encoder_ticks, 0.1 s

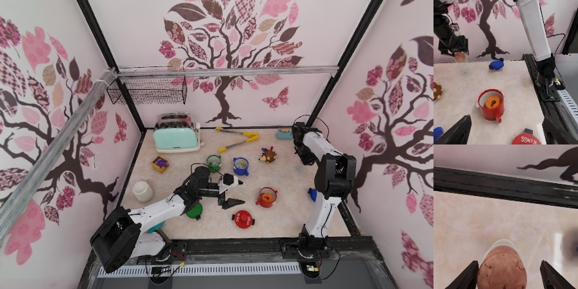R joints -3 114 94 -63 33 76, 395 -419 116, 6 -54 -84, -99 -14 1, 68. L joints -44 73 34 22 46 13, 169 -26 212, -2 -98 -20, -100 2 -4, 76. Camera -139 68 879, 65 0 -76, -2 -100 -1
2010,3350,3117,1334,2420,2911,68,1545,2877,2438,2302,2576,2197,76

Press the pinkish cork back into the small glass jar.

2029,3373,3253,1211,2415,2927,68,1545,2877,2438,2302,2576,2197,76
